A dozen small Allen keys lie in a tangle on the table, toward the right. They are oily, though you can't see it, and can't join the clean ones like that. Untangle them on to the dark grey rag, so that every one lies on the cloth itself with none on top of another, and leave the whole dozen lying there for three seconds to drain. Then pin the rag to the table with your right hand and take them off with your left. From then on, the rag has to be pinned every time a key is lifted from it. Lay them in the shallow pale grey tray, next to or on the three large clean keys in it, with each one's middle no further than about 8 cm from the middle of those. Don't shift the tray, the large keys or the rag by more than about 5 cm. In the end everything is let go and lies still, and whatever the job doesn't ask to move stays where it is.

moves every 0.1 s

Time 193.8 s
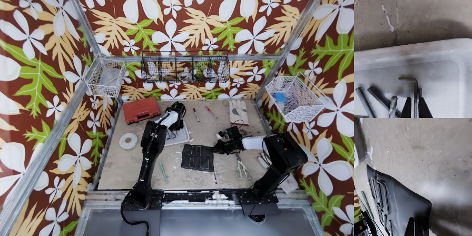C552 R554721351432572511572569492000 L495722393498598518600501505010

R509522493495501492500 L505445496510501496500
R510522493495501492500 L513452483509502496500
R509522493495501492500 L521465470506504497500
R509522493495501492500 L530480456504505498506
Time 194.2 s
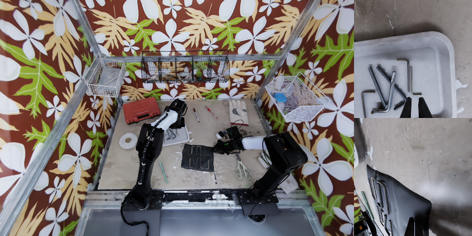C552 R554721351432572511572569492000 L499709388503597525600496502011

R509522493495501492500 L534487451503506498506
R509522493495501492500 L532488447504506498500
R509522493495501492500 L529486447505506497500
R509522493495501492500 L524487449506505497500
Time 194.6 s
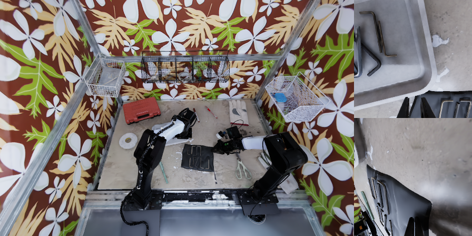C552 R554721351432572511572569492000 L510710369506597523600496493015

R509522494495501492500 L520489451505504497500
R509522494495501492500 L514496458504503499500
R509522493495501492500 L509503463502503500500
R509522493495501492500 L504505476
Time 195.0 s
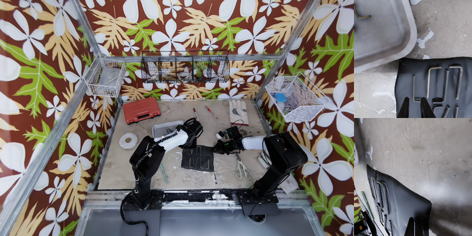C552 R554721351432572511572569492000 L515711354507597522599496486015

R509522494495501492500 L501504485502500501500
R509522494495501492500 L499497495503499500500
R509522493495501492500 L499493500504499500500
R509522494495501492500 L498493500503499500500
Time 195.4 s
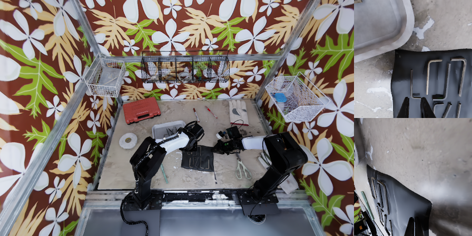C552 R554721351432572511572569492000 L515713351507597521599496486015

R509522494495501492500 L497493500503500500500
R509522494495501492500 L498493499503500500500
R509522494495501492500 L498493499503500500500
R509522494495501492500 L498494499
R509522494495501492500 L498495500
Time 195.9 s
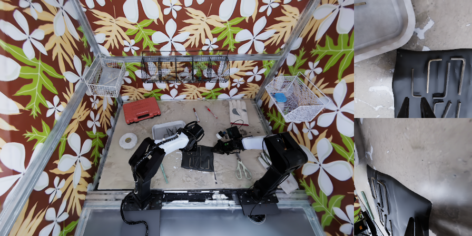C552 R554721351432572511572569492000 L515712351507597523599496486015

R509522494495501492500 L499497501
R509521494495501492500
R509521494495501492500
R509521494495501492500
R509521494495501492500 L500510498498500502500
R509521494495501492500 L499517496496500503500
R509521494495501492500 L499523495495499504500
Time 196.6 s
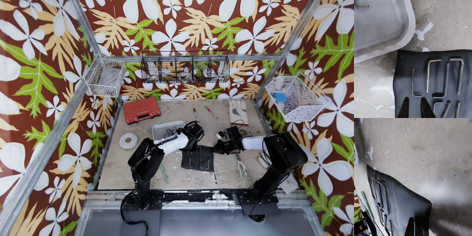C552 R554721351432572511572569492000 L515711351507597524599496486015

R509521494495501492500 L499525495494499505500
R508521494495501492500 L498527495494500505500
R509521494495501492500 L498523496495500504500
R509521494495501492500 L499520497496500503500
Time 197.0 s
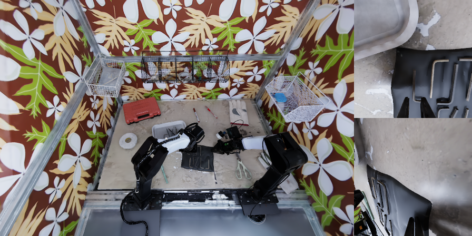C552 R554721351432572511572569492000 L515716351504598521599499487015

R509521494495501492500 L499520497496500503500
R508521494495501492500 L498521497495500503500
R508521494495501492500 L498522496495500504500
R509521494495501492500 L498520496495500503500
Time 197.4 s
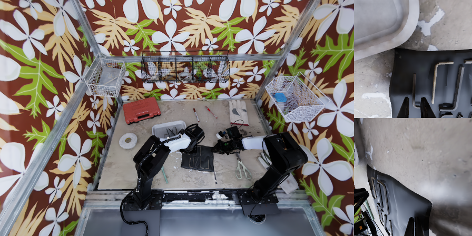C552 R554721351432572511572569492000 L515718351503598520599500487015

R509521495495501492500 L498516497496500503500
R509521495495501492500 L499513497497500502500
R508521494495501492500 L498512497497500502500
R508521494495501492500 L498512497497500502500
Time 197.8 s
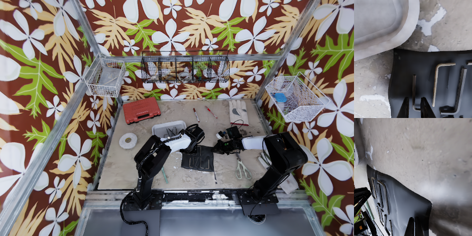C552 R554721351432572511572569492000 L515720351502598519599500487015

R509521494495501492500 L498512496497500502500
R509521495495501492500 L498510496497500502500
R509521495495501492500 L499506497
R508521494495501492500 L499504498
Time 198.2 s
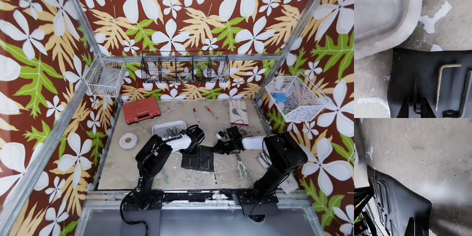C552 R554721351432572511572569492000 L514722350501598518599501487015

R508521494495501492500 L499504498
R509521494495501492500 L499503498
R509521495495501492500 L499503498
R509521495495501492500 L499503498
R509521494495501492500 L499502498498500501485
R508521494495501492500 L499502498499500501485
R508521494495501492500 L499503497498500501495
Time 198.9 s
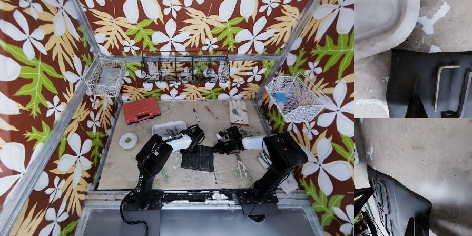C552 R554721351432572511572569492000 L515722350501598518599501487002

R509521494495501492500 L499502498
R509521495495501492500 L499502498
R509521495495501492500 L499502498
R509521494495501492500 L499502498
R509521494495501492500 L499502498
R509521494495501492500 L499502498
R509521494495501492500 L499502498
R508521494495501492500 L499502498
R509521494495501492500 L499502498
R509521494495501492500 L499502498
R509521494495501492500 L499502498
R509521494495501492500 L499496498500500500499
R509521494495501492500 L499490499501500499499
R509521494495501492500 L500478499503500497499
R509521494495501492500 L500467500505500495499
R509521494495501492500 L499457502507500494499
R509521494495501492500 L499450506509500492499
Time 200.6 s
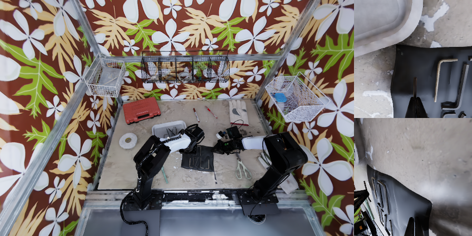C552 R554721351432572511572569492000 L514717350502598519599500487002

R509521494495501492500 L493456518509499493499
R509522494495501492500 L486466528508497495499
R509521494495501492500 L475476541506496497499
R509521494495501492500 L470478551506496498499
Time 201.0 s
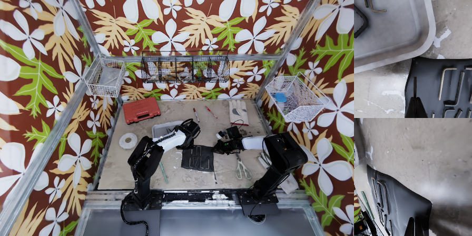C552 R554721351432572511572569492000 L508711357504597523600498492002

R509521494495501492500 L463481557506497499499
R509521494495501492500 L458486557505497500499
R509521494495501492500 L452488554504498500499
R509521494495501492500 L449487552504498500499
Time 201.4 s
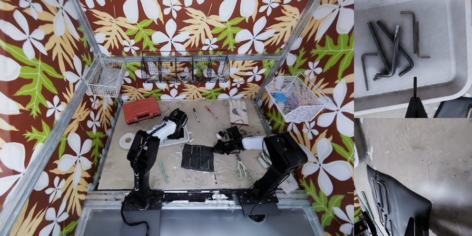C552 R554721351432572511572569492000 L495711372501597524600498500002

R509521494495501492500 L450489547504499500499
R509521494495501492500 L451493542503500500499
R509521494495501492500 L459499533501501500499
R508521494495501492500 L465503527500501500499
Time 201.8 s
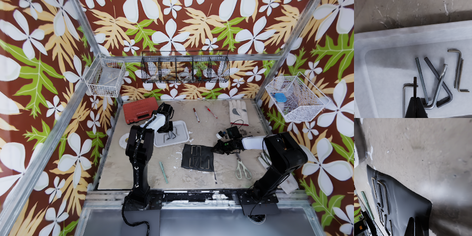C552 R554721351432572511572569492000 L478713385499597523600499507002

R508521494495501492500 L480502518
R509521494495501492500 L490499513501503499499
R509521495495501492500 L498493511503503499499
R509521495495501492500 L500488511504503499499
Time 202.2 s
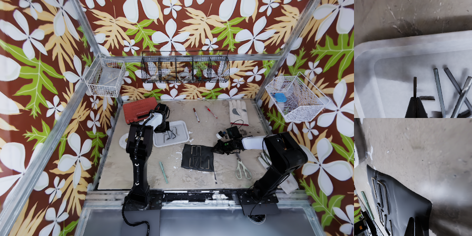C552 R554721351432572511572569492000 L472718387498598519600501507002

R508521494495501492500 L501486510505502499499
R508521494495501492500 L501485511505502499499
R509521494495501492500 L501485510505502499499
R509521495495501492500 L501485510505502499499
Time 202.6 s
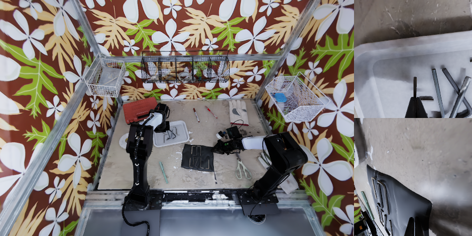C552 R554721351432572511572569492000 L472718388499598519600500506002

R509521495495501492500 L501487509505501499499
R508521494495501492500 L500489506504501499499
R508521494495501492500 L500491505503500500499
R508521494495501492500 L500491505503500500499
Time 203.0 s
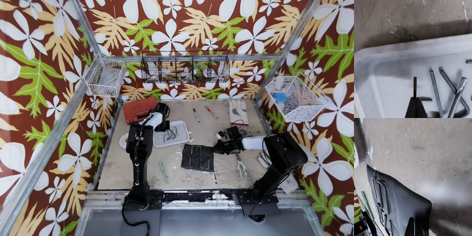C552 R554721351432572511572569492000 L473717389499598521600500505002

R509520495495501492500 L500491504503500500499
R509520495495501492500 L500494502
R509520495495501492500 L500495501
R508521495495501492500 L500497501
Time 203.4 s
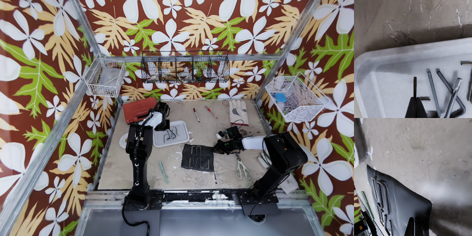C552 R554721351432572511572569492000 L473715390500597522600499505002

R508520494495501492500
R509521494495501492500
R509521495495501492500
R509520495495501492500
R508520494495501492500 L500507498498499500499
R508520495495501492500 L500513498
R509520495495501492500 L500520497496499501499
R509521495495501492500 L500528497494499501499
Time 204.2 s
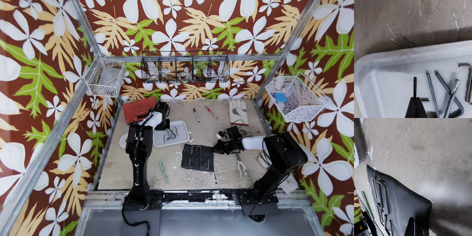C552 R554721351432572511572569492000 L473715391500597524600499505002

R509521495495501492500 L500531495493499501499
R508521494495501492500 L499534494492499501499
R508520494495501492500 L499528495494499501514
R508521494495501492500 L500521495495499501508
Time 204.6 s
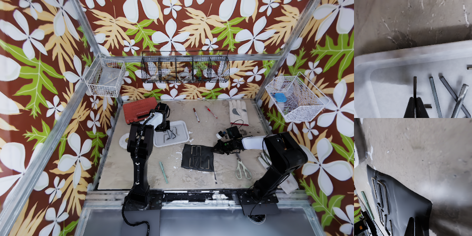C552 R554721351432572511572569492000 L473719390499598521600500505004

R509520495495501492500 L500518496496499501505
R509520495496501492500 L499518495495499501500
R509520495496501492500 L499518494495500501500
R508520495495501492500 L499518494495499501500
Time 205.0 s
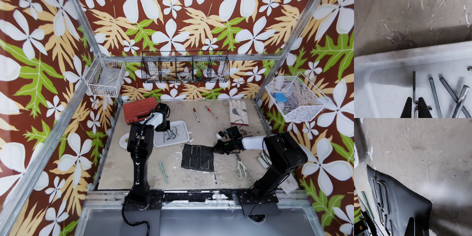C552 R554721351432572511572569492000 L473720390499598521600500505009

R509520495495501492500 L499516495496499501500
R509520495496501492500 L500505496
R509520495496501492500 L500493498500500500500
R508520494495501492500 L500478500504500499500
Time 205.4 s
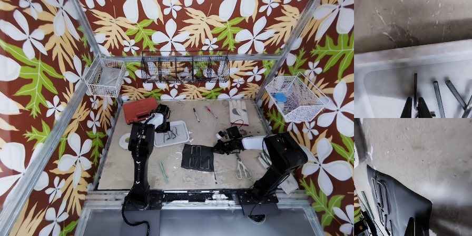C552 R554721351432572511572569492000 L473722390499598518600500505009

R508521495495501492500 L500466500506500499500
R509520495496501492500 L503454500509500498500
R509520495496501492500 L505446499510500498500
R509520495495501492500 L517454490509501498500
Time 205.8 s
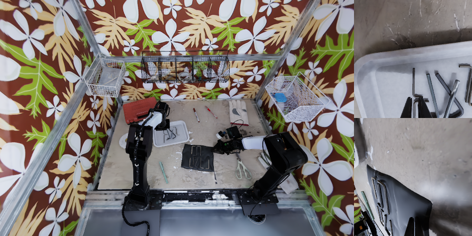C552 R554721351432572511572569492000 L473713391500597525600498506009

R509521495495501492500 L527466481506502498500
R509520495496501492500 L543481467503504498507
R508520494496501492500 L553487461502504497507
R508520494496501492500 L557489453502503496500
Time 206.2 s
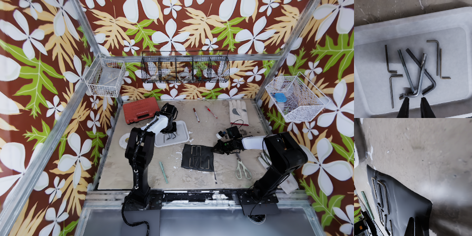C552 R554721351432572511572569492000 L487710380503597525600497499015

R509521495495501492500 L558486450504502495500
R509521495495501492500 L554485445505502495500
R509520495496501492500 L552485442505502495500
R508520495496501492500 L544486441504501495500
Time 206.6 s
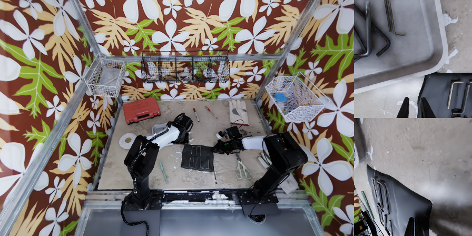C552 R554721351432572511572569492000 L504709362507597525600494492015

R509521495495501492500 L537488441504501496500
R509521495495501492500 L527491444503500497500
R509520495496501492500 L520494447502499498500
R508520494496501492500 L513500456501499499500
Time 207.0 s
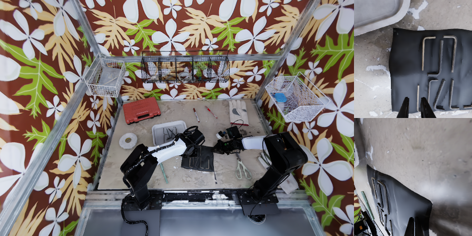C552 R554721351432572511572569492000 L516709340511596524599493486015

R508520495495501492500 L508505463500498501500
R509521495495501492500 L502506476
R509520495496501492500 L500505485501498501500
R509521495496501492500 L498501494
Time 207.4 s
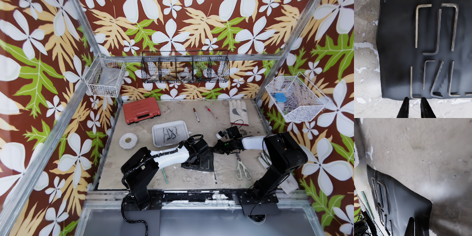C552 R554721351432572511572569492000 L517712332509597522599494486015

R509521494495501492500 L498498498
R509520495496501492500 L498496499
R508520495496501492500 L497497499
R508521494495501492500 L498496499
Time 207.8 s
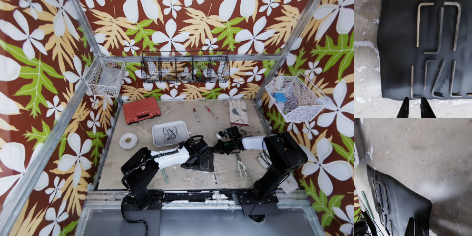C552 R554721351432572511572569492000 L517712331508597523599495487015

R509520495495501492500 L499495500
R509520495496501492500 L500495500
R509520495496501492500 L500497500
R509521495495501492500
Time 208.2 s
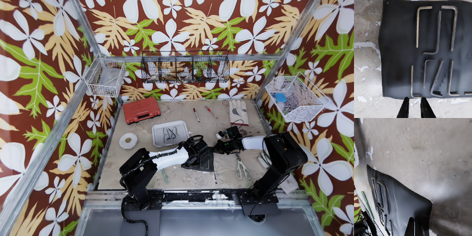C552 R554721351432572511572569492000 L517711332509597525599494487015

R509521495495501492500
R508520495495501492500
R508520494495501492500 L499510498497500503500
R508520495496501492500 L498517497496501505500
R509521495496501492500 L498523496495501506500
R509521495496501492500 L498523495495501506500
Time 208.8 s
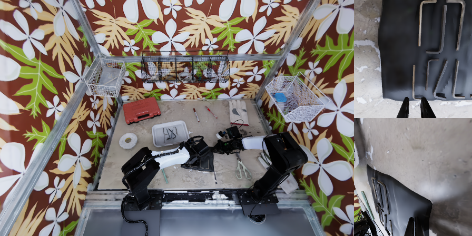C552 R554721351432572511572569492000 L516714331506597523599497487015

R509520495496501492500 L499521496495501505500
R509521495495501492500 L500518498496501503500
R509521495495501492500 L500518499496500503500
R509521495496501492500 L501517499496500503500
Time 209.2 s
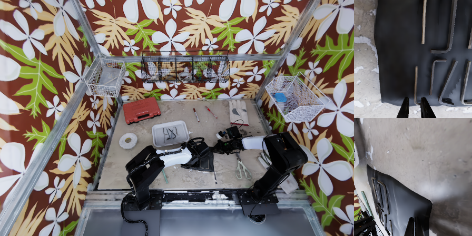C552 R554721351432572511572569492000 L516718330503598520599500487015

R508520494496501492500 L500517499496500503500
R508521494496501492500 L501516499497500502500
R509521495495501492500 L502513499497500502500
R509521495495501492500 L502511499
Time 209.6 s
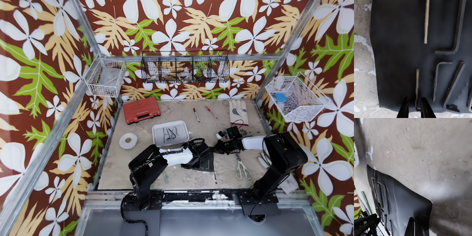C552 R554721351432572511572569492000 L516720330501598519599502487015

R509521495495501492500 L501509499
R509521494496501492500 L501507499
R509521495496501492500 L502506500
R509521494495501492500 L502506500
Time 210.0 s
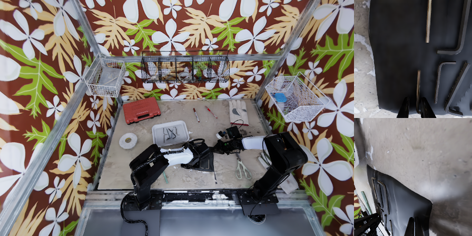C552 R554721351432572511572569492000 L516721330500598519599503487015

R509521494495501492500 L502505500
R509521494495501492500 L502504500
R508521494495501492500 L502504500
R508521494495501492500 L502503500
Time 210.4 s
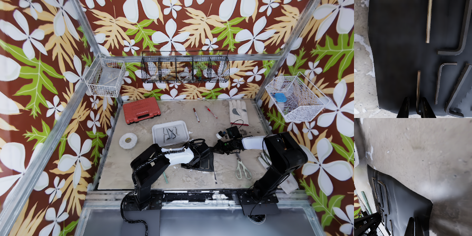C552 R554721351432572511572569492000 L516722330499598518599504487015

R509521494495501492500 L502503500499500499485
R509521495496501492500 L502503500499500499485
R509521495496501492500 L500504499499500499495
R509521494495501492500 L498503498
